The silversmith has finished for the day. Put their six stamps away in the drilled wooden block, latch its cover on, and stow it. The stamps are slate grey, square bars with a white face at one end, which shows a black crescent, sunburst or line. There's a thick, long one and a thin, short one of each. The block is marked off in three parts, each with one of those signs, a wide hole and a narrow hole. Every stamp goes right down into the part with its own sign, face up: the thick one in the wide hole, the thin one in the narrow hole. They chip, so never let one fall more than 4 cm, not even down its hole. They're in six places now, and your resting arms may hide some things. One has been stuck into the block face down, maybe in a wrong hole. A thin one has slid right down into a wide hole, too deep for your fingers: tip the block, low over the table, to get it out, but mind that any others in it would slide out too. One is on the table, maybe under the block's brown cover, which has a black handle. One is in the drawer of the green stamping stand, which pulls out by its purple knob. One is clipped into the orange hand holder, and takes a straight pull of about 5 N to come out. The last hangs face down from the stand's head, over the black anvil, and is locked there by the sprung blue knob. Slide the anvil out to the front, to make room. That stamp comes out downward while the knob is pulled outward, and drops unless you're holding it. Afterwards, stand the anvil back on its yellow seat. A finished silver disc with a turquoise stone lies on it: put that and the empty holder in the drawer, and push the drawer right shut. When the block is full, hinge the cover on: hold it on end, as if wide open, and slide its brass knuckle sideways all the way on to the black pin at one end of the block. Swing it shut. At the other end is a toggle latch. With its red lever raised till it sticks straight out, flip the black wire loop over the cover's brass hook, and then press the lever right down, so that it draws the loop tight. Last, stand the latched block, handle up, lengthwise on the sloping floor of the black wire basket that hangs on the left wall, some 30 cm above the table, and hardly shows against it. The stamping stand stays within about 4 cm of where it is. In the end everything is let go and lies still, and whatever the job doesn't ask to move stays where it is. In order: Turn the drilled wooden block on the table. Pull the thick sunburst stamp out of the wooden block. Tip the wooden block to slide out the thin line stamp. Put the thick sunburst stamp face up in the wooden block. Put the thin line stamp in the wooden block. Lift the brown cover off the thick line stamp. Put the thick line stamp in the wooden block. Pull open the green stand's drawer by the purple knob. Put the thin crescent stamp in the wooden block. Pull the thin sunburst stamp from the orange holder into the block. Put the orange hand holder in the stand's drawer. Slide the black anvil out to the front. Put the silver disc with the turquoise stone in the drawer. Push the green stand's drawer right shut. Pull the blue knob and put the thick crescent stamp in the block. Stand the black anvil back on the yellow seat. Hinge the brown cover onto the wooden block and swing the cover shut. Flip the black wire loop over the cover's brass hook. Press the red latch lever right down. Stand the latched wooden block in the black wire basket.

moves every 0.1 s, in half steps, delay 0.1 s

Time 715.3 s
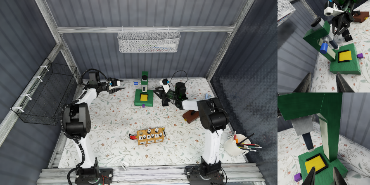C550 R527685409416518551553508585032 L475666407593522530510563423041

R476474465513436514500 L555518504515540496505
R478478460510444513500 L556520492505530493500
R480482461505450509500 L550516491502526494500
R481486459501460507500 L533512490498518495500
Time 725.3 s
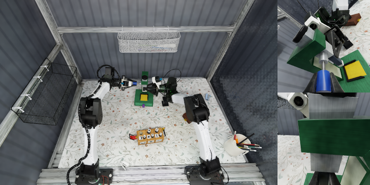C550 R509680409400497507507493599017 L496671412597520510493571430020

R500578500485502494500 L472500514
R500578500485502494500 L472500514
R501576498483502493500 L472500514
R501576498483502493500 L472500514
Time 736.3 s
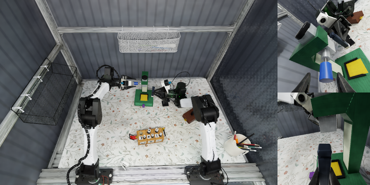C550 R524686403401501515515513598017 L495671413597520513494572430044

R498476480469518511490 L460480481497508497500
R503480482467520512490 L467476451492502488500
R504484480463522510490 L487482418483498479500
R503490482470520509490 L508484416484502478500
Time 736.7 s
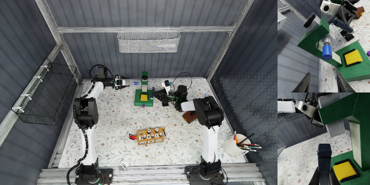C550 R523681396403500523521534592017 L483671412596522519499569427044

R502486481469520511490 L521474426490498474500
R502488479465522511490 L521478431490492472500
R505496485468520508490 L524492434487494475500
R502490481467520510490 L533486440488490473500
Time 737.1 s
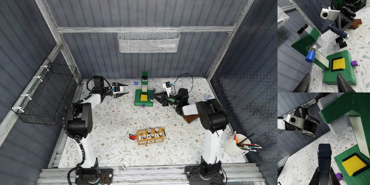C550 R523679390405502530527549583017 L481673398596514525512559420044

R502490479461524509490 L543480442488486473500
R505494469451526512490 L554488430482480471500
R504492467449526513490 L566484433481478468500
R505492469447528512490 L574482440481474468500
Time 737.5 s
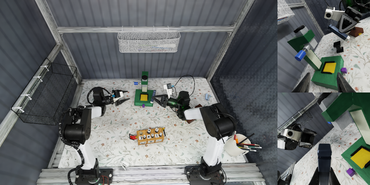C550 R522675384408504538531564570017 L484675388593507536528547417044

R506496470445530511490 L571484446479472467500
R506502470443530510490 L570488450478470466500
R508506471443530510490 L565490452476468465500
R507516473441530509490 L562494453474466465500
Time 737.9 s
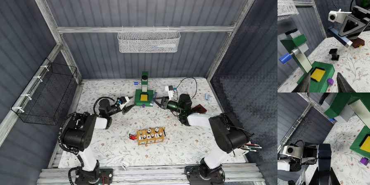C550 R522670377411508546534578552017 L492675378589501546543534416044

R508526471441530509490 L560496452474464465500
R508530486456524507490 L557496453474462465500
R509532500471516503490 L555498454474462465500
R510530513482512501490 L549500458475462467500
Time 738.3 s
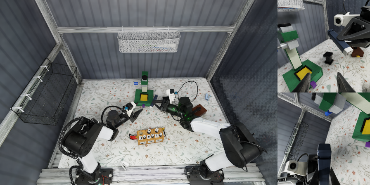C550 R522669371416515552534590527016 L503677367578498562562512422044

R508524512489508500490 L539502465477464468500
R506518511494506499490 L531502470479470473500
R505516509496504498490 L524504475484474478500
R503516508 L520510478486480481500
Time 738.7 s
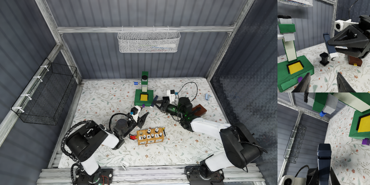C550 R522670371418518554534592522016 L510678361567497574574495433044

R502516505 L522512479489486484500
R500512504 L522516479490490487500
R499506502 L525522478491494492500
L527524477492496494500
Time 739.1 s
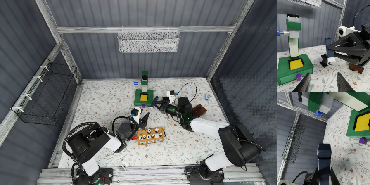C550 R522673372418520555535592520016 L511678360559495580579487441044

R499494502 L530524476492498494500
R499494502 L533524475492500494500
R499496502 L529522478493502497500
R498496499 L527516483496504498500
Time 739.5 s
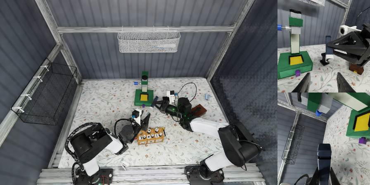C550 R522673372419520555535592520016 L512679358555497584582482446044

R500496500 L526514485498506499500
L528514486498508499500
L529514484500510500500
L529514482499510502500
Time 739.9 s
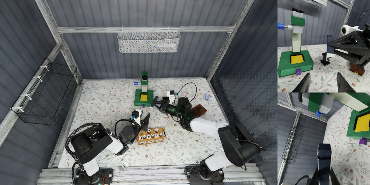C550 R522673372418519555535592520016 L511680358553497585583481447044

L526508485500510500500
L519498491501506498500
L510496498
L505498498
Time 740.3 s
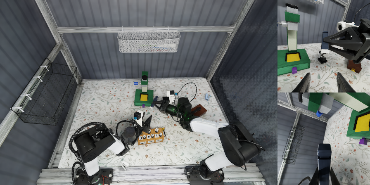C550 R522673372418519555535592520016 L514681356555498583581481445044

hold
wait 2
L509492519499502502500
L515484535
L520480546498504504500
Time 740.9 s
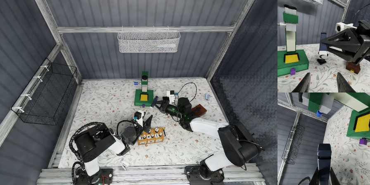C550 R522673372418519555535591520016 L515681356556497583581480445044

L514488543497504507500
L508502532496504509500
L509506526494504508500
L508506521495502507500
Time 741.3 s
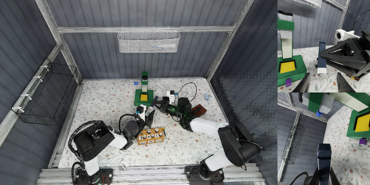C550 R522673372418519555535591520016 L519676363558495582579480443044

L508506523495500507500
L506508522496500505500
L503514523495500507500
L503514523495498507500
